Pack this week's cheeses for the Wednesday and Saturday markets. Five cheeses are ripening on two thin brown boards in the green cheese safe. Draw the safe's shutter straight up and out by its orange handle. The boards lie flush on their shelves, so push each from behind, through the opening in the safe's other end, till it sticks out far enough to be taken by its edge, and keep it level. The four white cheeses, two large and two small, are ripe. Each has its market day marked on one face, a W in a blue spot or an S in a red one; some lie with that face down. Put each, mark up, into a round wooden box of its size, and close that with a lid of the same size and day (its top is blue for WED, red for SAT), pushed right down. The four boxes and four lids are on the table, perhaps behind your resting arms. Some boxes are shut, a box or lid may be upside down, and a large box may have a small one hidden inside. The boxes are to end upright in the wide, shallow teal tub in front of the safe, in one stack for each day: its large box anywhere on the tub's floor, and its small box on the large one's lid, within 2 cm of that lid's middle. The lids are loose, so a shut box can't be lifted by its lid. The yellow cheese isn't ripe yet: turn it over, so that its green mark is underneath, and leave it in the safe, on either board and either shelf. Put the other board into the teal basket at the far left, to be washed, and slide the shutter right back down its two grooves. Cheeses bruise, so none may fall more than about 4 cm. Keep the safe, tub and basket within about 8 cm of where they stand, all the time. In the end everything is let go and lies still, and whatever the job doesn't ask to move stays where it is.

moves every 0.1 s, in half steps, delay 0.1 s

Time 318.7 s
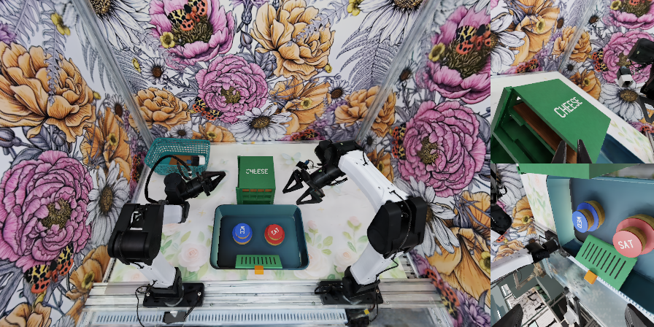C550 R534668345425562477565575489082 L474669373587498549543456421009

L508578416487508534511
L515584414489508534511
L519586419490508533505
L524590419491508535511
L524592419494506537511
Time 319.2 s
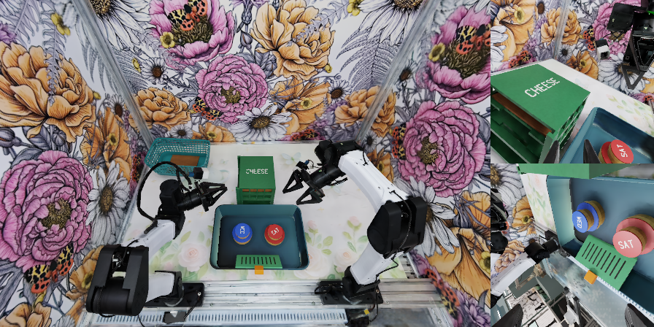C550 R534668345425562477565575489082 L476669357589508544545474415022

L520590428493506534506
L519592425497506536512
L519594425498506539512
L515590434495504535506
L513588433499504537500
